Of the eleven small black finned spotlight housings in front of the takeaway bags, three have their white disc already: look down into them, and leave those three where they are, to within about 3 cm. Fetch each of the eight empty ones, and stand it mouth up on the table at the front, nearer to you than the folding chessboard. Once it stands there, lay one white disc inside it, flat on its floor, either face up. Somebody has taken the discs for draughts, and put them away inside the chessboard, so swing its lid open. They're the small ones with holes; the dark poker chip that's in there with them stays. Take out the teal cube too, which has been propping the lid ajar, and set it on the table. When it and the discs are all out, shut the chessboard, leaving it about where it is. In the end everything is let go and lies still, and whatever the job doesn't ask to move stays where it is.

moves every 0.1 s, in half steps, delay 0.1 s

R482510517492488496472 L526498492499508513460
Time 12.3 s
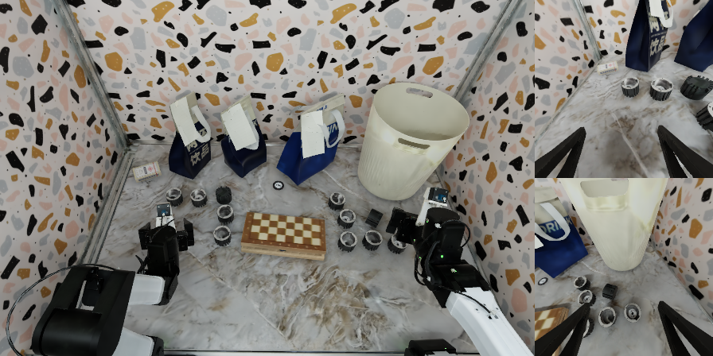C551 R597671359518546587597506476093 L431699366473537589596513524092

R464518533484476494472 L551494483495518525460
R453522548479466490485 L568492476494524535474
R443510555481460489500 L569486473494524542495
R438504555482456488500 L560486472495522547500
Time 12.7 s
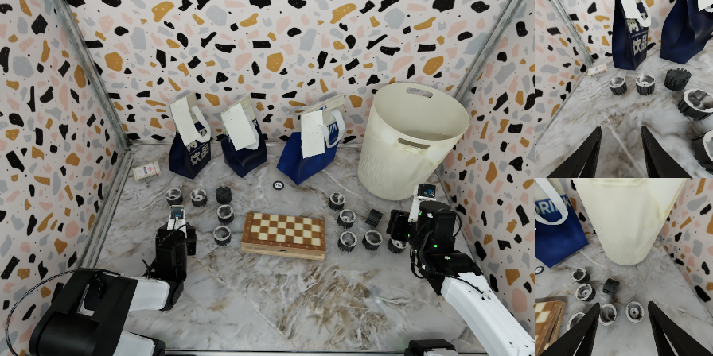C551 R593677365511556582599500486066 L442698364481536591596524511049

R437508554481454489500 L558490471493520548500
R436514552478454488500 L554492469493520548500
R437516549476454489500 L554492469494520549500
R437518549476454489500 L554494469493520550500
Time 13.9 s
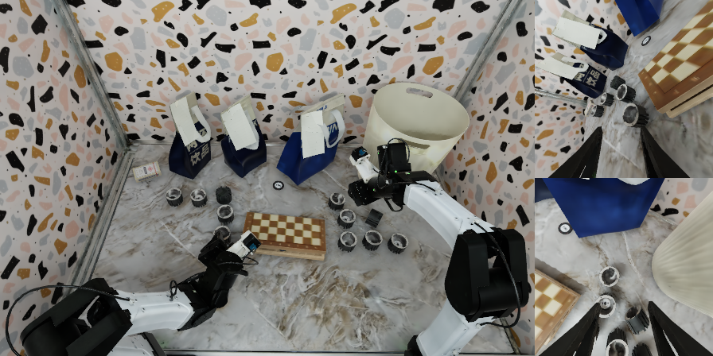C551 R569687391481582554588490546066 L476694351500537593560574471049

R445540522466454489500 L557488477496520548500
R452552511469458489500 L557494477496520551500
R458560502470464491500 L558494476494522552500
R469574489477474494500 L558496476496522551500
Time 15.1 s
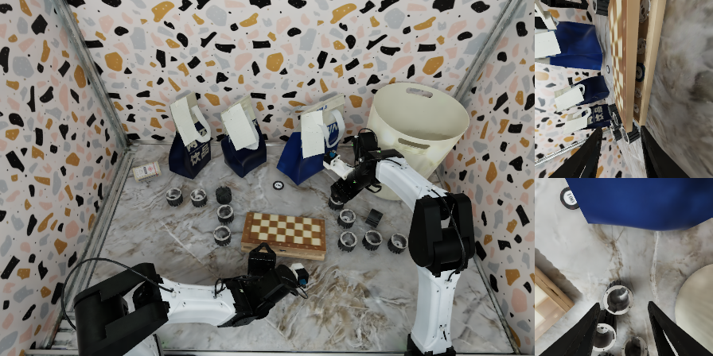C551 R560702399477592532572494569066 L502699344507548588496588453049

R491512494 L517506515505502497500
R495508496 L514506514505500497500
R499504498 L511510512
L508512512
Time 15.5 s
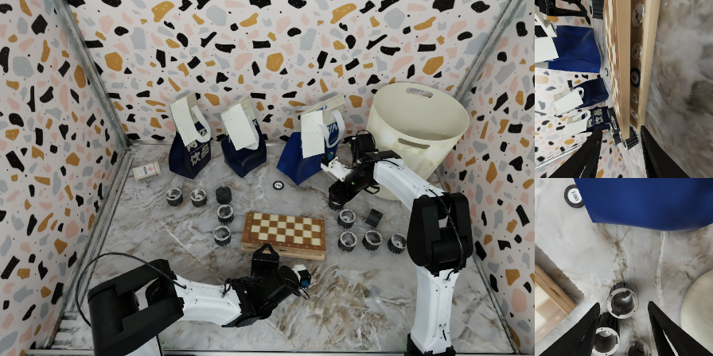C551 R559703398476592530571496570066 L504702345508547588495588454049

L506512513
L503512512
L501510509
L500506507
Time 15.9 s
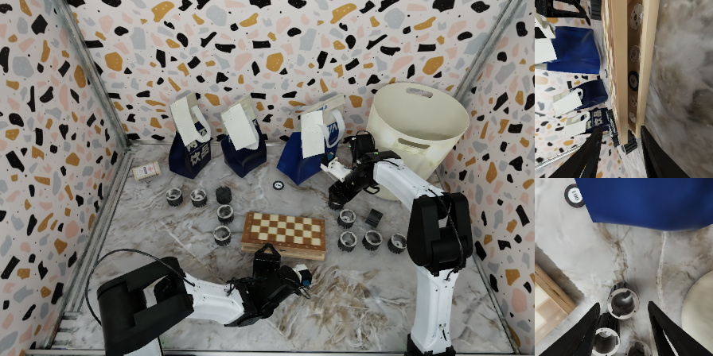C551 R559704398475592530571496571066 L505703346509546588496589454049

L499504506
L498504504
L498506504
L497506502
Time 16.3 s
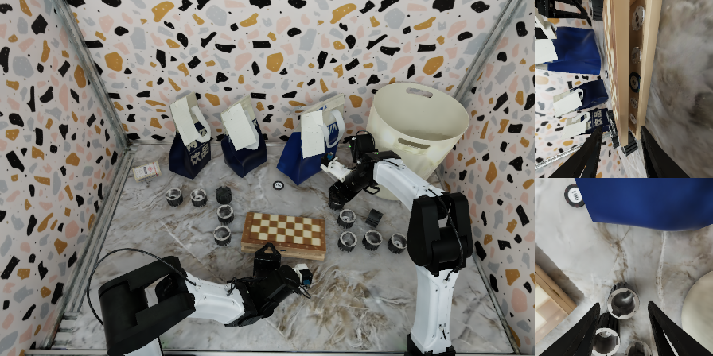C551 R559704398475592530571496571066 L505703347509545589496589455049

L497506502
L498504501
hold
hold
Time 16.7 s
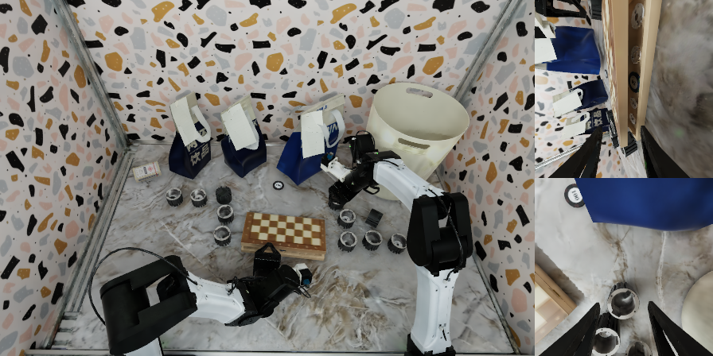C551 R559704398475592530571496571066 L505704347509545589496589455049

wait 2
R502522496493500497500
R504544492488500496500
R504560492487500494500
R504562495487500494500
R503534498493500497500
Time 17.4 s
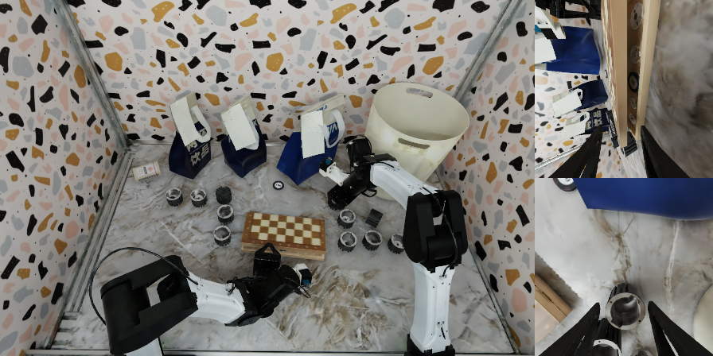C551 R559711397476594525571499571066 L505704347509545589496589455049

R504514502
R503496505 L499504524
R502494503 L499508549500498500500
R501494502 L502506564
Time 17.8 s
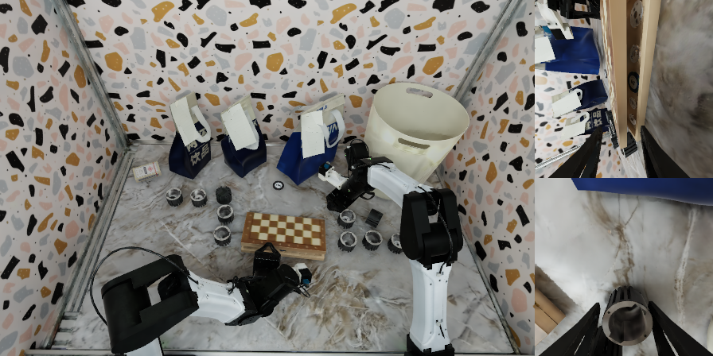C551 R559714397477595522571501571066 L504705348508546588496589454049

R501494502 L514492565
R501496502 L526478543506504494500
R503496501 L526476524506506494500
R501496502502500499471 L521482510504506495500
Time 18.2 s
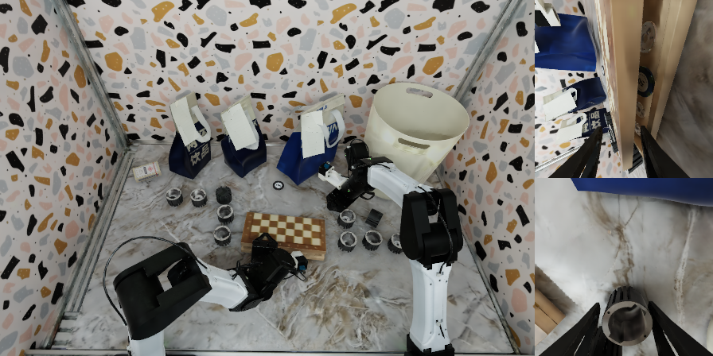C551 R559714397477595522571500571066 L503707357505547588496588454049

R501496502501502497471 L516486506
R501496502502502499484 L514488507
R503496501500502500487 L513488506
R503496501500502500487 L512488507
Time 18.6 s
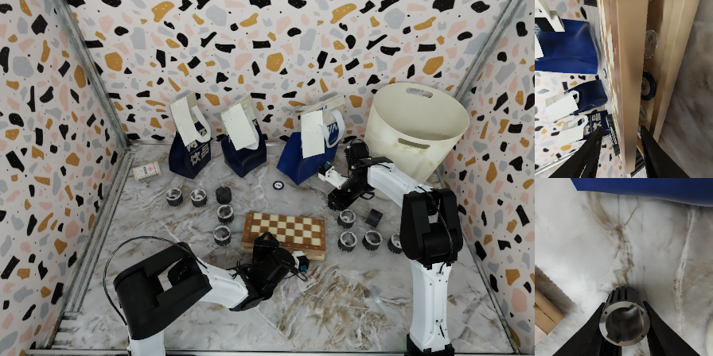C551 R559714397477595522570500571050 L504706357507546588495589454049

R503496501500500500487 L508490504
R500496500 L506470508499500498500
R500496500 L502446513496500501500
R500452500 L502426528484500501500
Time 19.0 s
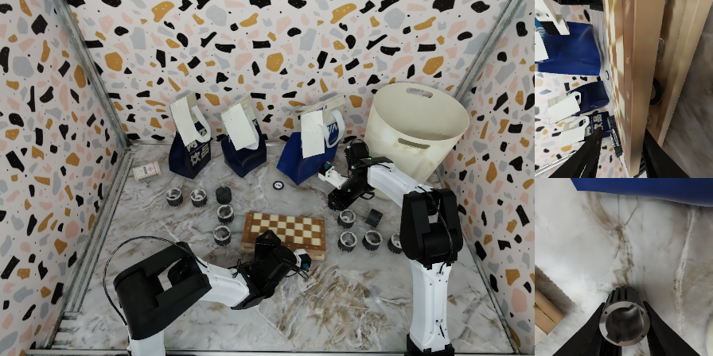C551 R559714397477595522570500571050 L505705358508547588495589454049

R501408502 L501406538477498498500
R499380503 L502414539474498498500
R497370502 L498438530472500502500
R499380491 L494466516467502505500
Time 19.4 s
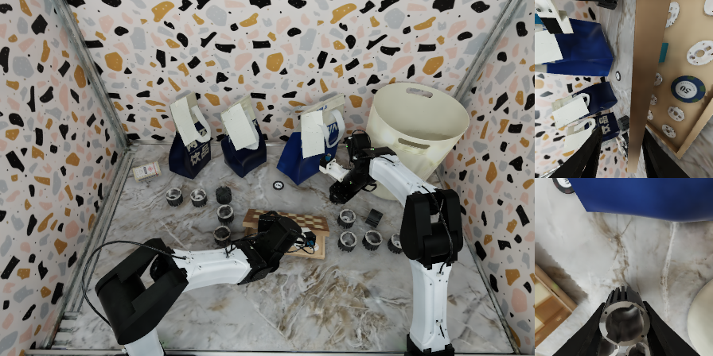C551 R559705399478595523571499571050 L507691366507553585497585447049

R503398462498496501490 L493476526464502504500
R505410439498492501490 L494476542463500506500
R507438413498488501490 L496486555460500505500
R506460405499484503490 L496496558458500506500
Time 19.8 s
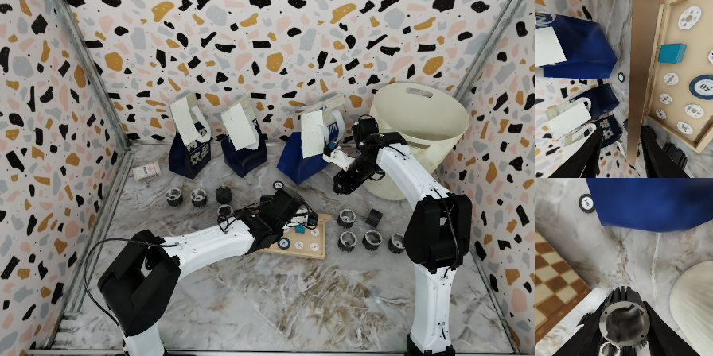C551 R560691395478595523570499571050 L508684375507564576496577436049

R503482404501482504490 L495508554457502507500
R499488416503482505490 L496514551456504510500
R496486426508480509490 L495520539459506511500
R491482429511480509490 L494522531462506508500
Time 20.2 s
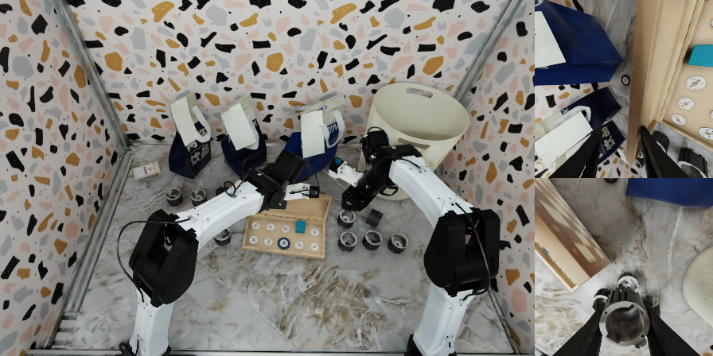C551 R563690378478596518566501576050 L509682389506576565497565424049

R487480427512478511490 L491522518467504508500
R483482427512478511490 L491522516471504507500
R477484426512478511490 L491520518478502507500
R473486424509478511490 L492520520486502507500
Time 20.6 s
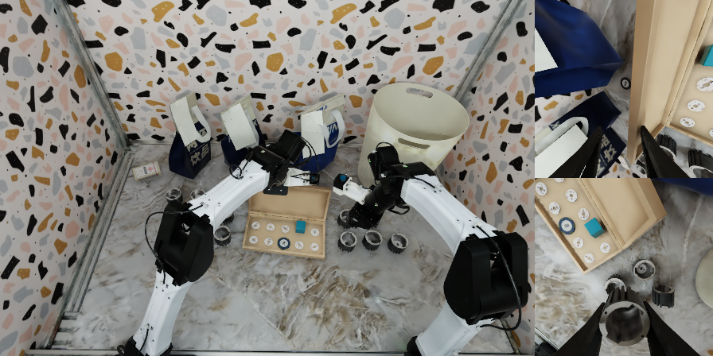C551 R564689364476595518560500580050 L510684397506584554495555416049

R471488423509478511490 L489516509490502507500
R471488423508478512490 L489512498492502506500
R467490421507478510490 L488508489493500504500
R465492422505478511490 L492506488493500504500
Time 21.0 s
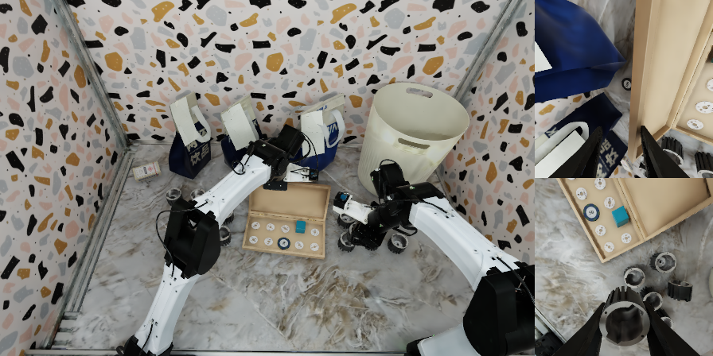C551 R562688351473595518552498585050 L510685400505585552494553415049

R463492426505478511490 L492484469493500504500
R465494432504482509490 L493460450493500504500
R468494445502484511490 L494448444495502503500
R466496438501484509490 L493444454
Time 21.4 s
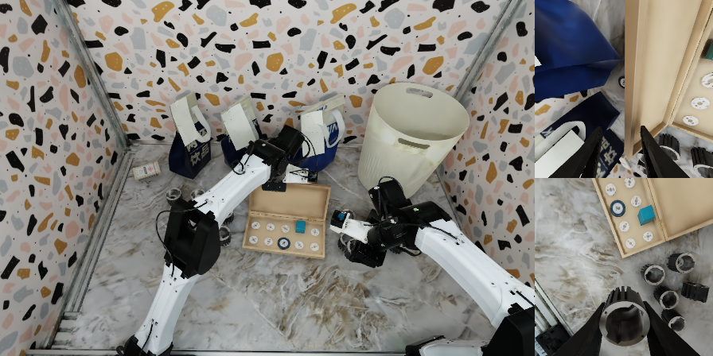C551 R559688340470594518544497590050 L508686398504587550493550414049

R463498431499484510490 L497450463
R456498419499484510490 L498466472
R455496417499486510490 L499482477
R455496417498488508490 L499488477
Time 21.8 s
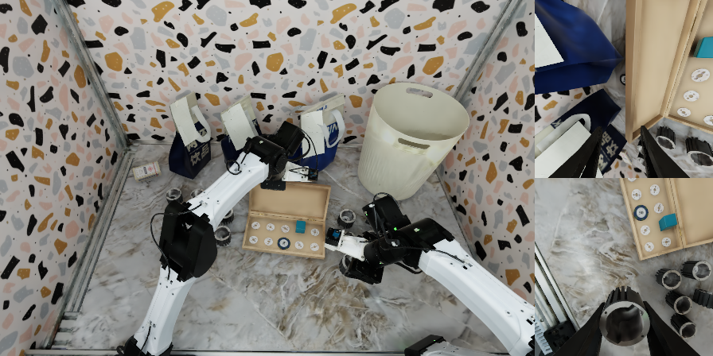C551 R554687329467593517535495594050 L508680396505586551493551414049

R457500421497490507490 L500488478
R458502422496490505490 L499486481
R460504426495492503490 L499484488
R461508427498492504490 L498486494
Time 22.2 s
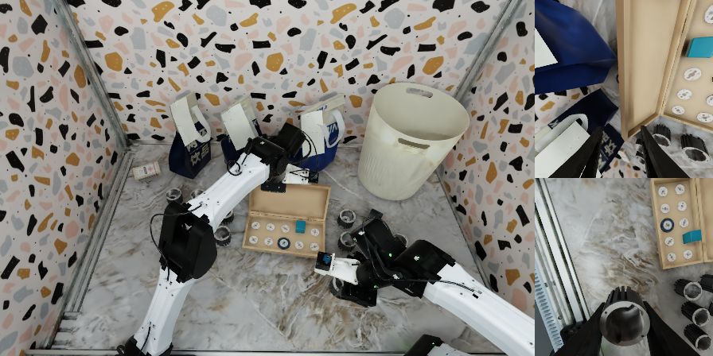C551 R546687316462592514525496597050 L508680393504587549492549413049

R462512429498492504490 L497496499
R468532445 L498504501
R470548462 L498508501
R477562484502506506490 L498506501
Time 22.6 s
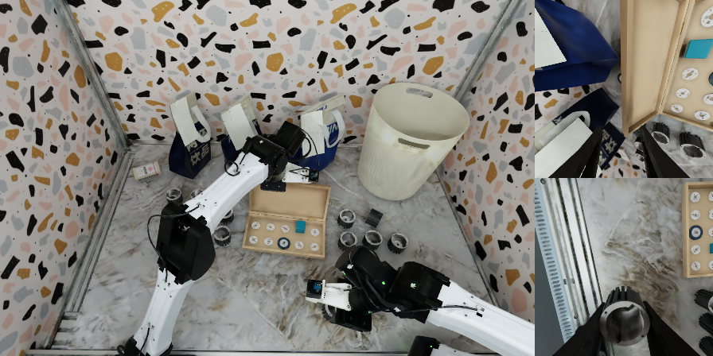C551 R541691303463592509517497599050 L508678393505587550493550414049

R480556499503506508490 L499504503
R479542512505506511490
R476520514506504513490
R476518511505502511490
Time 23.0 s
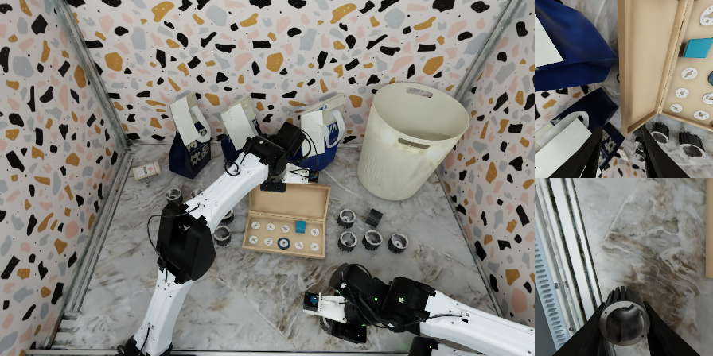C551 R542701301464593509518497598050 L508679392504587549493550413049

R479518509504502509490
R483522504502500506490
R485520503502500506490
R483516504500500507490
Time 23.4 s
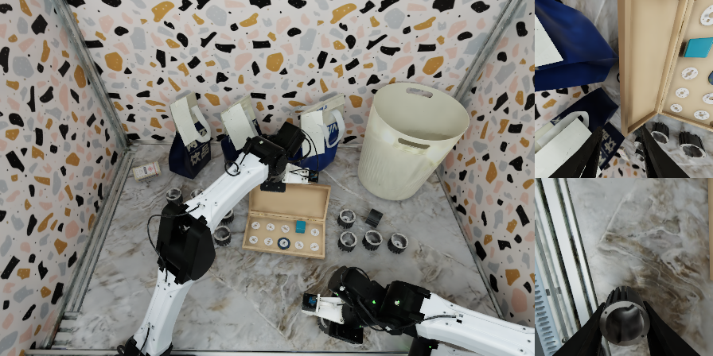C551 R541704302463592511519496598050 L508679392504587550493550414049

R485516503500500507490
R485516503500500507490
R487516502500500507490
R487510502500500507490 L500504500
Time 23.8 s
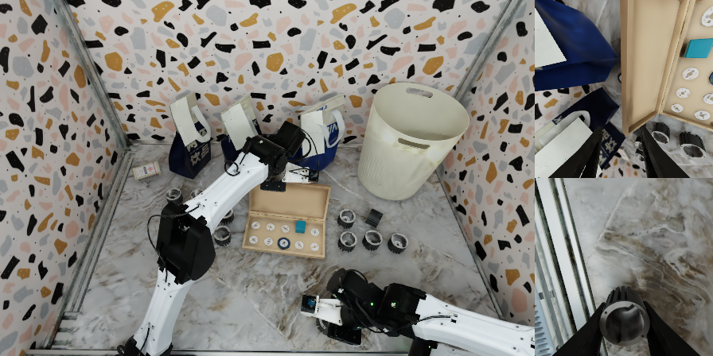C551 R541707302462592511519496598050 L508678393505586550493550414049

R487504502 L500506500
R487500502 L500506500
R487500502 L500506500
R490500499 L500506500
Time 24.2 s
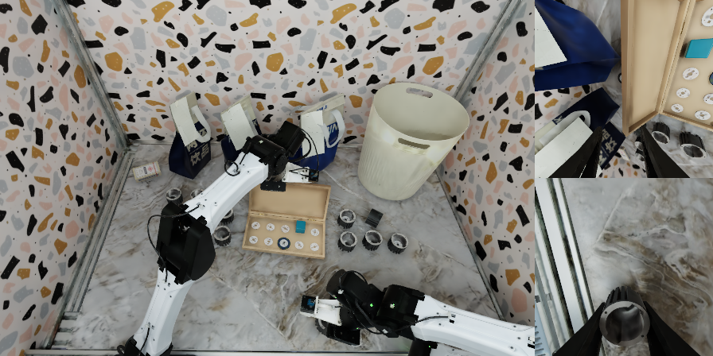C551 R540708302461591512520496598050 L508678393505586550493550414049

R493500497 L500506500
R496500498 L500506500
L500506500
L500506500
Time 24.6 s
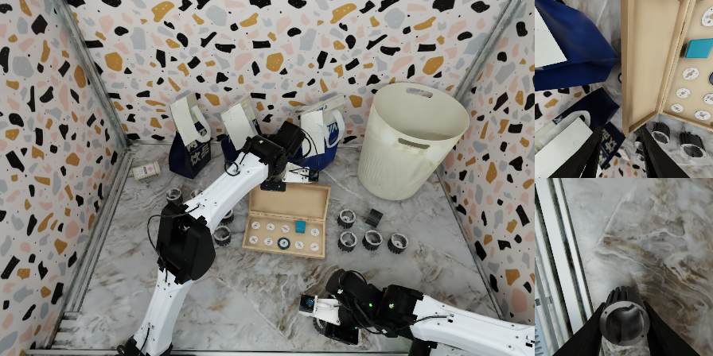C551 R539708303460591512520496598050 L508678393505586550493550414049

L500506500
L500506500
L500506500
L500504500
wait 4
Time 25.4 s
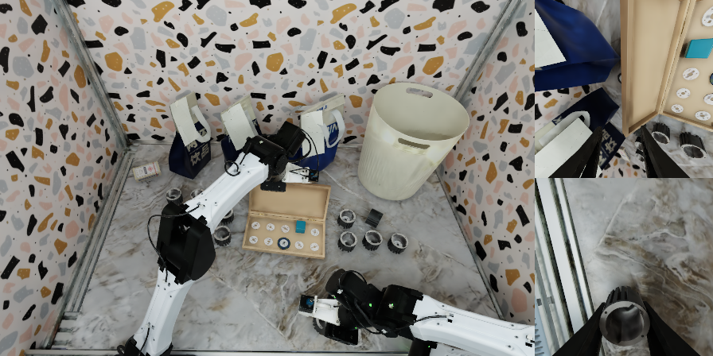C551 R539708302459591511519497598050 L508678393505586550493550414049

hold
hold
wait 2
R502520499496500491490 L522506478492502496493
R503542498492500484490 L544512458486504490493
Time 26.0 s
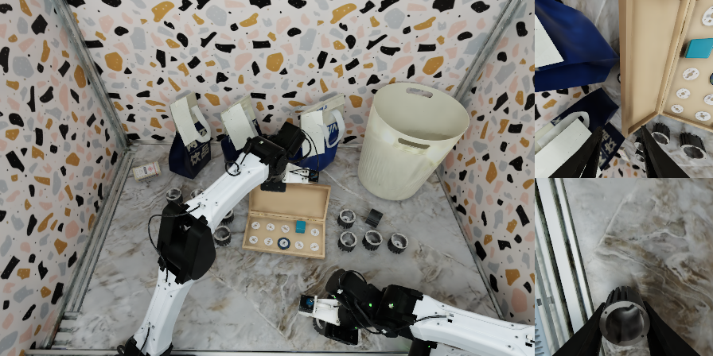C551 R539708302460591511519497598050 L508679393504587550493550414048

R502536499493500486490 L544512461486504490500
R497526502497500492490 L554518452481506486500
R493518504499500496490 L557522448477506484500
R493514504 L559534441472506480500
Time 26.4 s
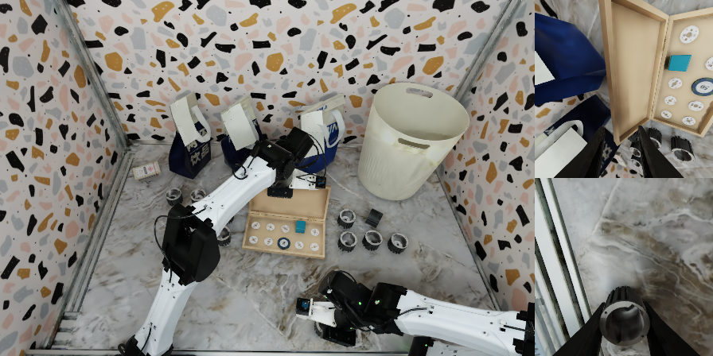C551 R540714302467594506519500598050 L514681388507589545491545411043

R498512501 L564542438469506479500
R504512499 L560554438468508478500
R508512497 L555568442466508477500
R508512497 L545580448466506477500
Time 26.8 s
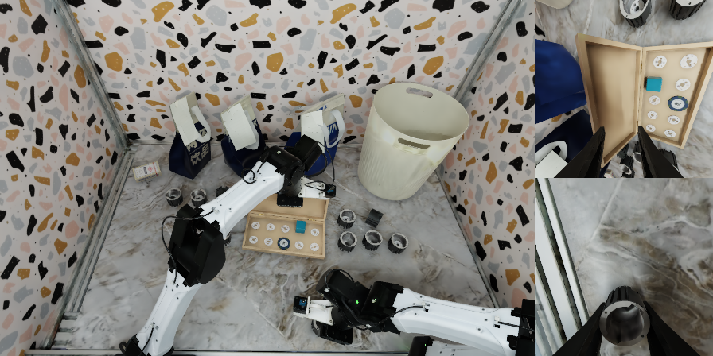C551 R538714302467594506519500598050 L522687380516593533491535407043

R508512497 L544578461467506476500
R508512497499500496516 L541580468470506477500
R508512497499500496516 L538580474472506476500
R508512497499500496512 L527556479479504480500
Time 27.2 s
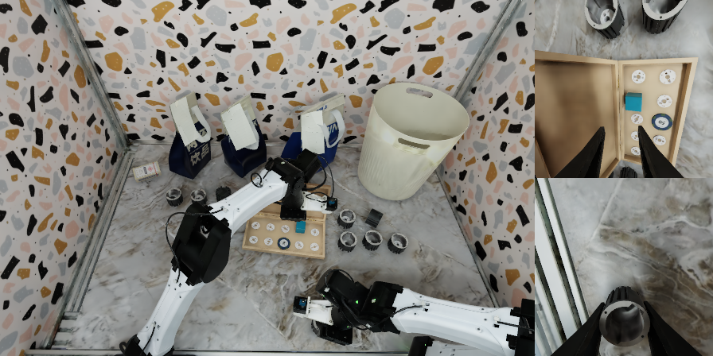C551 R538715302467594506519500598058 L526700375523595519490521403043

R504504499 L523526487486502483500
R501470502 L517502493493500486500
R499438503 L512494497495500489500
R498410501 L507496496494500492500
